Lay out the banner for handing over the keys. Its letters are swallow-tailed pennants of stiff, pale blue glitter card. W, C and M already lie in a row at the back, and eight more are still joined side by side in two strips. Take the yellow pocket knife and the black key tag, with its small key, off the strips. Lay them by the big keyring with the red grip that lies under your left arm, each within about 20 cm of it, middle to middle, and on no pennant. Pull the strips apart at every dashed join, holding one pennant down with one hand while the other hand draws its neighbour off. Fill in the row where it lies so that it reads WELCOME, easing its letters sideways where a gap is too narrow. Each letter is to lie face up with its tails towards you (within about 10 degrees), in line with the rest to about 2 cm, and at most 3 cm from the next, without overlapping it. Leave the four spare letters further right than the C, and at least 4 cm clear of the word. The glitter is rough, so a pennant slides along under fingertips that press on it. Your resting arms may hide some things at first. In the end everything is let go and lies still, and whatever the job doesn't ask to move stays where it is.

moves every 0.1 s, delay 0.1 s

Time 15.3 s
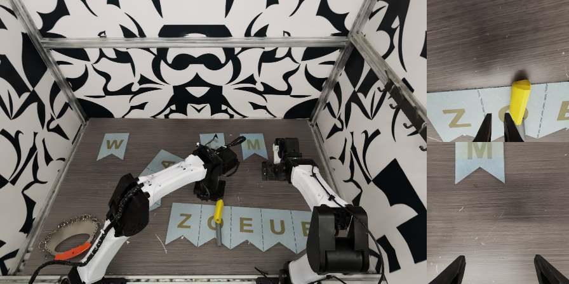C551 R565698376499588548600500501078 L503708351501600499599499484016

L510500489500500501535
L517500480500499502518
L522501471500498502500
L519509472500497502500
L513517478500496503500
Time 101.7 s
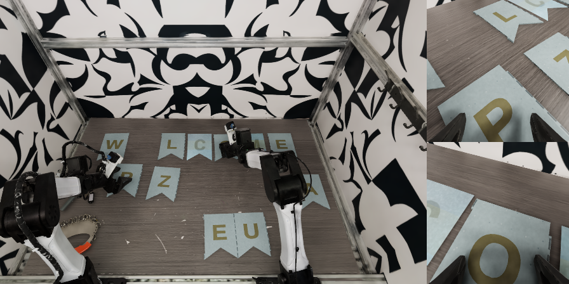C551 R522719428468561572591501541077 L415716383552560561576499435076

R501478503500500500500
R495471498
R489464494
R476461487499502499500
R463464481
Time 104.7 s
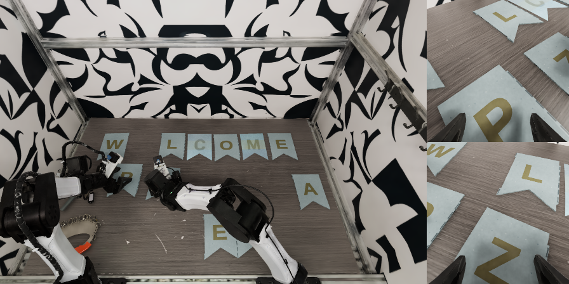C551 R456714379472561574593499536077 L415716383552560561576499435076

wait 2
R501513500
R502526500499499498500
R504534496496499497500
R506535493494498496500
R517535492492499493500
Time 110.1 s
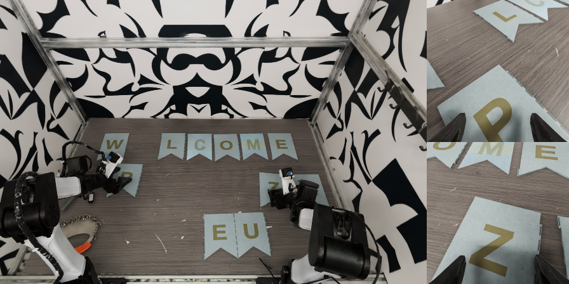C551 R571717369482563576598502522077 L415716383552560561576499435076

R496487506504497500500
R496487506504497500500
R497489505504498500500
R497493503502498501500
R497497501
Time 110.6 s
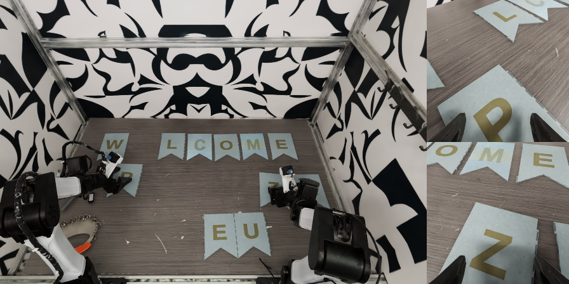C551 R571714370482561577597501523077 L415716383552560561576499435076

R497498500
R498499500
hold
hold
hold
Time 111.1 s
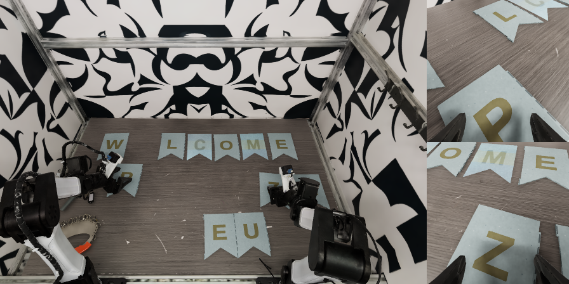C551 R570714370480561577597502524077 L415716383552560561576499435076

hold
R495489496499498499500 L500511500499500500500
R489479492498497499500 L501521500498500500500
R477480482496493498500 L500526497496499501500
R469491472493491498500 L499528494494498502500
R461509455486488497500 L502523490493498501500
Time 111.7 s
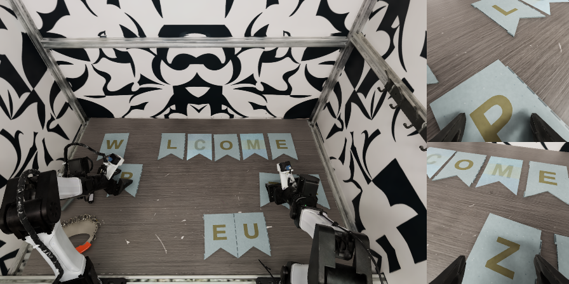C551 R563704368475559577595499532077 L415720382552561560576499435076

R457518443482486495500 L506526484490498500500
R460523432480485493500 L509526485490498500500
R466527427479485492500 L512525485489497500500
R477529428479487491500 L519525485489497500500
R484530431479488490500 L524525485489496500500
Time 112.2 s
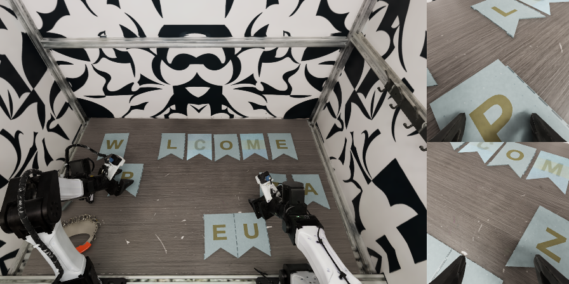C551 R544701349461567563584498554077 L417720383551560561576500435076

R492535440481490490500 L532525483489496501500
R498540447482492490500 L537525482488495501500
R503546459485495491500 L542526481488495502500
R505546469488497492500 L544527480488495502500
R507535481492499494500 L545529479488495503500
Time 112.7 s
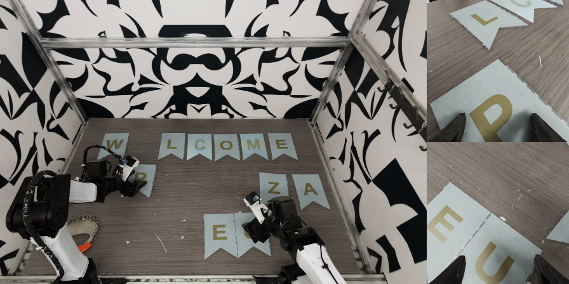C551 R540710332458578547575501566077 L434720381553560560575500434076

R507522490495501495500 L544532477487495503500
R506513496497501497500 L544532478487495504500
R505511497498502497500 L543533479487495505500
R505511497498501497500 L542534479487496506500
R505511497497501497500 L541535480487496506500
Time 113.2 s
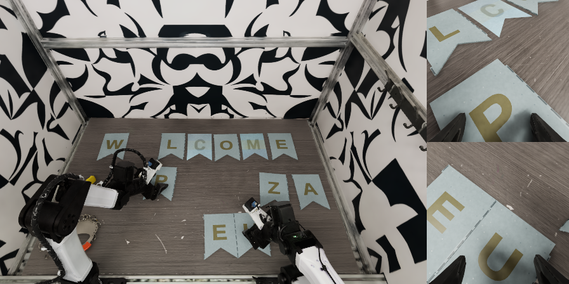C551 R540713330460580545575501566077 L456720378554560559573500432076

R504510497498501498500 L540538480487496507500
R503506499 L539540478486496509500
R502503500 L538542476486497510500
L537544475486497511500
L535545476486497511500
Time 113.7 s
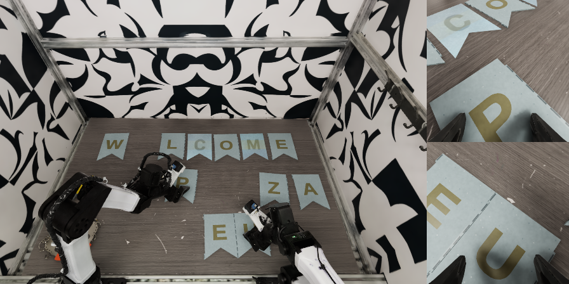C551 R541715329461581543575501566077 L479720376555560557572500430076

L535546476487498512500
L534547476487498513500
L533548475487498513500
L533549475487498514500
L532550476488499515500
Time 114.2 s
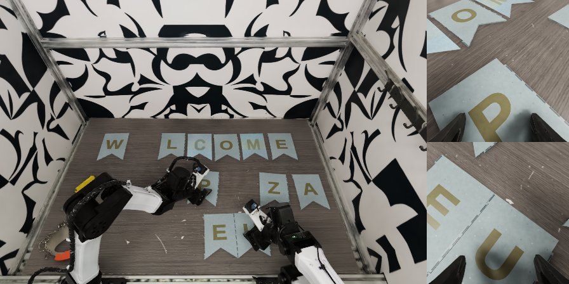C551 R541715329461581544575500566077 L501720373557560556570500429076

L532551476488499515500
L531552476489499515500
L528552476489499515500
L525553477489500515500
L518552478490500515500
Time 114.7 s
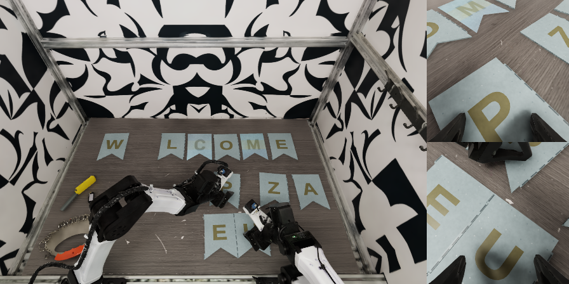C551 R541715329461581544575500566077 L523720371559560554568500427076

L513552480490500515500
L506552480491500515500
L501551481491500514500
L494541490493498511500
L490532499496495508500
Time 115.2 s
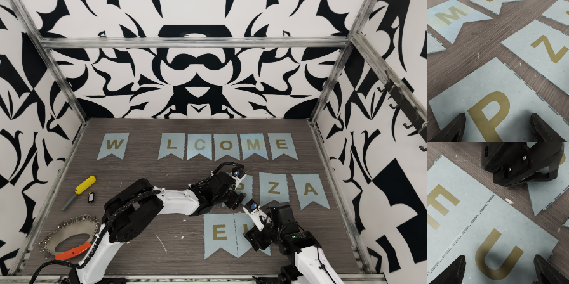C551 R541715329461581544575500566077 L532720370559560554567500426076

L494521503498496505500
L500510506501496502500
L498503506500497502500
L496496507500497502500
L497493506500498502500
L498490504
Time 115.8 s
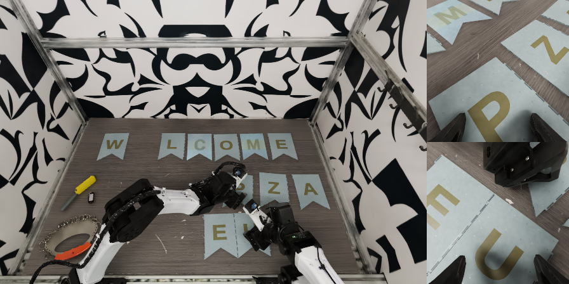C551 R541715329461581544575500566077 L532720370558561554567500426076

L498489504
L498489504
L499488505
L500488506
L500488506
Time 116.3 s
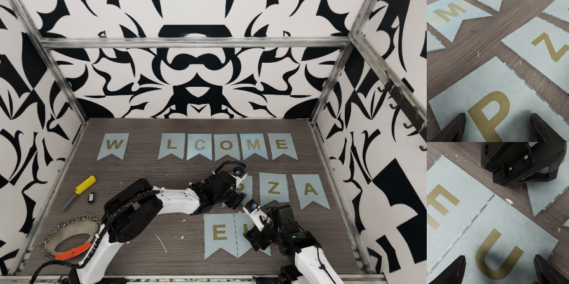C551 R541715329461581544575500566077 L531720370557563553567501426076

L500488506
L501488506
L501489506
L501489506502498498500
L501489506502498498500
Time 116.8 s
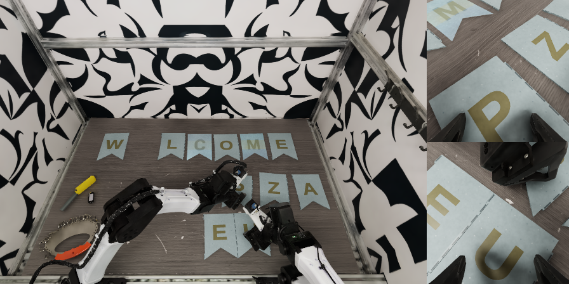C551 R541715329461581544575500566077 L531719370556564553568501426076

L502489505502499498500
L503491503502499498500
L502495501
hold
hold
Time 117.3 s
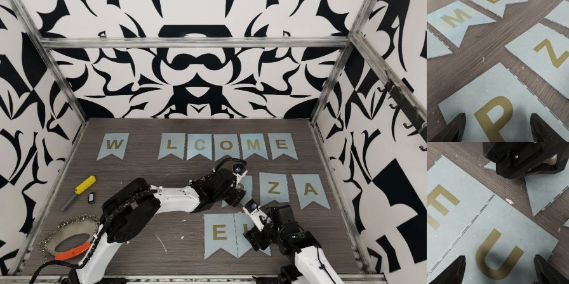C551 R541715329461581544575500566077 L531717371556562555569502427076

hold
hold
hold
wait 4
L500502500
L500502500
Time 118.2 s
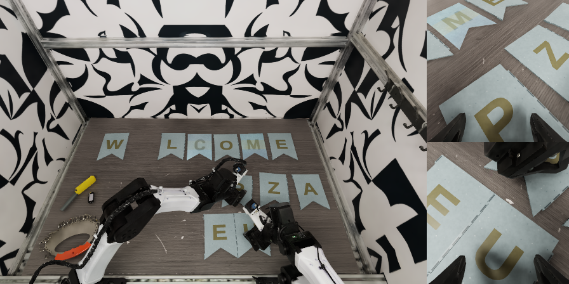C551 R541715329461581544575500566077 L531716372557561555569502427076

L499503499
L491492489499499500500
L482481478499498501500
L469473461499494501500
L465467449499492500500
L459480437498489501500
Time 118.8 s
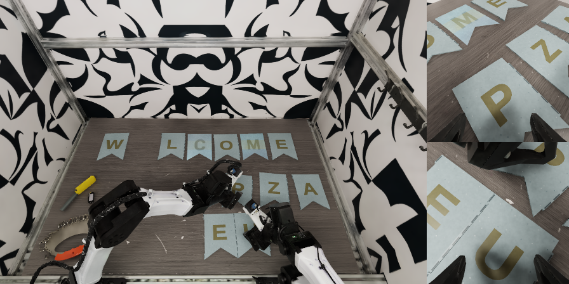C551 R541715329461581544575500566077 L524707362555561557571502430076

L454497434497485503500
L453511439496482505500
L456516446496480506500
L463514457496479506500
L468512464496478506500
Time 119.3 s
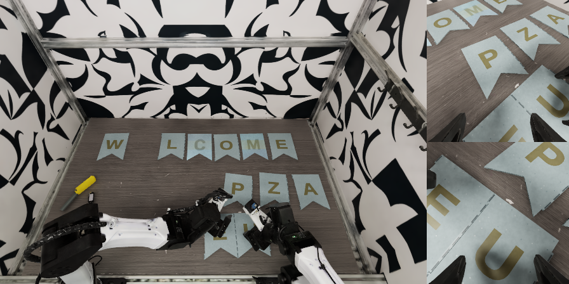C551 R541715329461581544575500566077 L512703336547561564580500441076

L476518473496478506500
L481524479497479507500
L489529488498481507500
L496535493498484508500
L497541498498487509500
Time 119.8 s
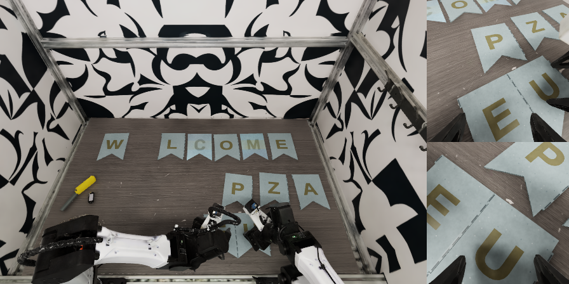C551 R541715329461581544575500566077 L512706327535563569590496457076

L498542501499490509500
L495532501500493508500
L493522501501495507500
L492514500501497506500
L492511500501498506500
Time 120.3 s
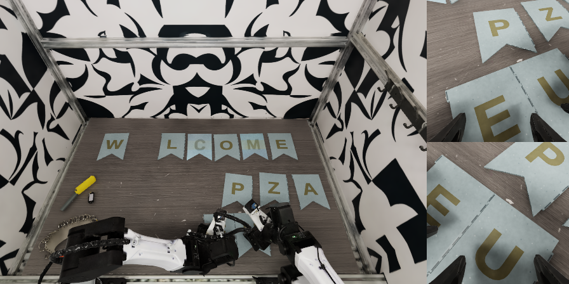C551 R541715329461581544575500566077 L513714327529565570593498464076

L492512500501498507500
L493512500501498507500
L493512499501499507500
L493510499500499506500
L493506499500500504500
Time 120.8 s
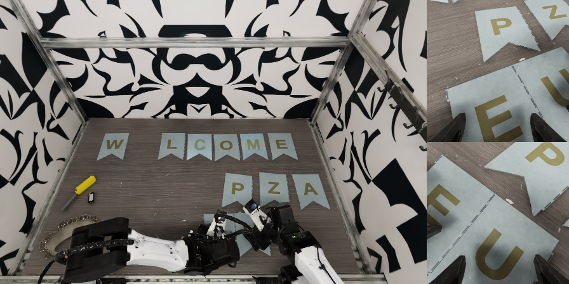C551 R541715329461581544575500566077 L512716327526565571594501465076

L496503500
L497502500
L498502500
L498502500
L498502500
L498502500
L498502500
L498502500
hold
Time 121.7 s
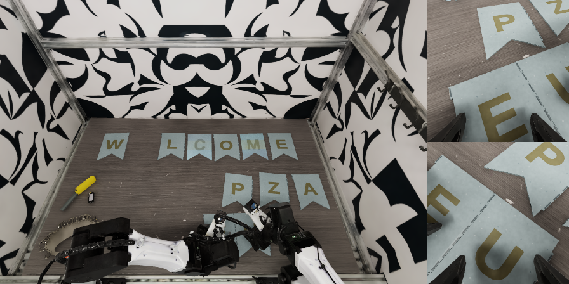C551 R541715329461581544575500566077 L511717327524566571594503465076

hold
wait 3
R499503502501500501500 L503500501
R498507505502500502500 L504501501
R499513502500501501500 L502511501499500500500
R500515498499500500500 L500522500499500501500
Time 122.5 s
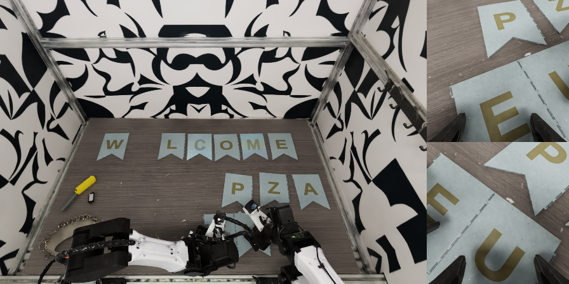C551 R541718329461582542575502566077 L511717327524566571594504465076

R501512496498500499500 L498525497497501503500
R502510494498501499500 L496523494496501503500
R506517484493501497500 L478534491493502512500
R511525473487502494500 L461546489492502520500
R513528469485502493500 L459544489495502519500
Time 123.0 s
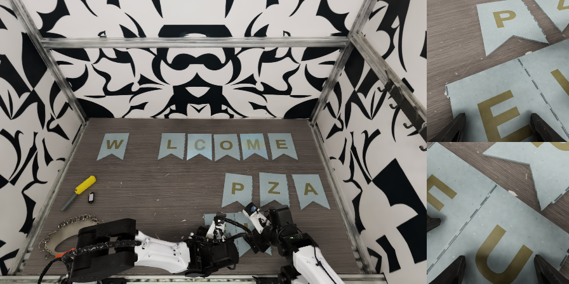C551 R541720328461582542575502566077 L512720327525564573594502466076

R514531464483502493500 L459542490498503518500
R514531465483502493500 L450542490497503520500
R514531465483502493500 L441543490495502522500
R514530466483502493500 L443536493493501519500
R514530466483502493500 L450529496493501514500
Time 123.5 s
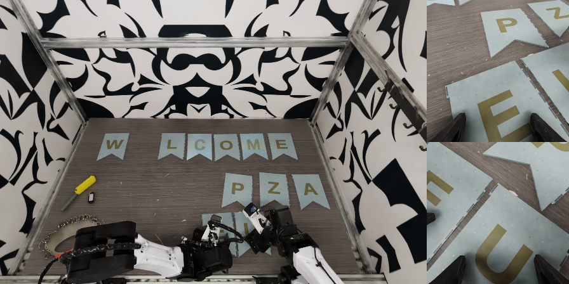C551 R541720328461582542575501566077 L507720327528557577594500466076

R514530466483503493500 L451529501492502514500
R514530466483503493500 L449528506492503514500
R514530466483503493500 L446527513491503513500
R514530466483503493500 L444526517491504513500
R508520479489502496500 L443526518491504513500
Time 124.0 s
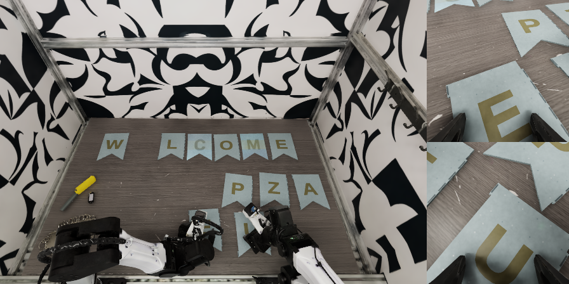C551 R542720328461582542575501566077 L493720334527557578595500467076

R502510492495502499500 L444525517491505513500
R499503499499501501500 L445526516491505512500
R496495507503501502500 L446525515491505512500
R498485505 L446526514490506512500
R499475503501501500500 L448527512490506512500
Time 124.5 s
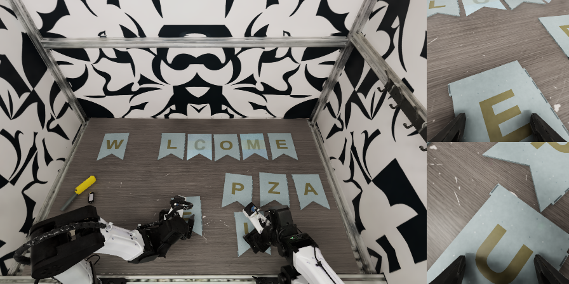C551 R541720328461582543575501566077 L475720346525558578595500470076

R499468505501503500500 L448527511490506511500
R497466507501505500500 L450527510489506510500
R496472509500510500500 L450529509488505510500
R495475512500515500500 L450530508487505510500
R496473516500518500500 L452530508487505508500
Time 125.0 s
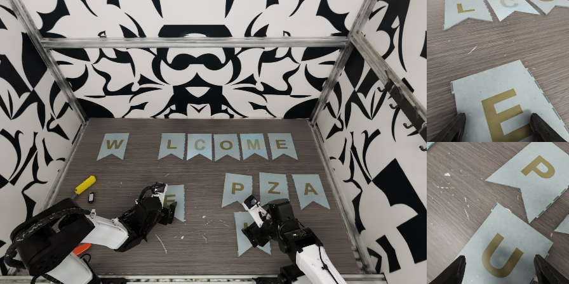C551 R539708331462580546578501563077 L458720358523558578596500472076

R498470519501520500500 L453530508487504508500
R501474518502518500500 L454531507486504507500
R502479515503516499500 L456531506486504506500
R504488509502512499500 L454533507485503505500
R504491507502508499500 L455534505484502505500
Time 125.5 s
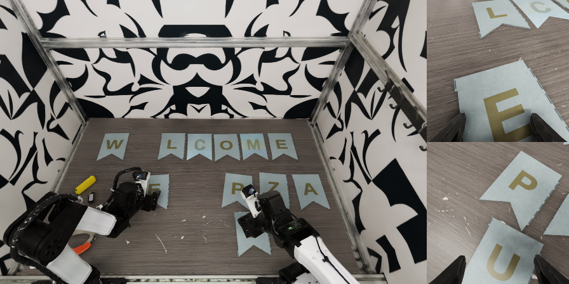C551 R537702335469581550586502550077 L440720370521558578597500474076

R504491506502506500500 L459534503483502504500
R503490506503504500500 L462533501483501503500
R502490506503503500500 L467533498484502502500
R501490506503502500500 L471533496484502502500
R500491506503502500500 L478532492485502502500
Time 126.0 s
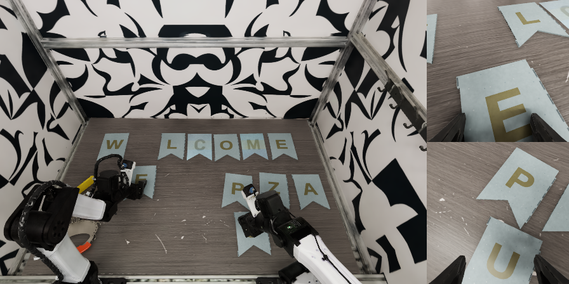C551 R537701335471581551588502547077 L425720380520559578597500475076

R500494503 L481531489485501502500
R501498502 L492524489488502501500
L499517492492503501500
L501510496496502501500
L500503502499501501500
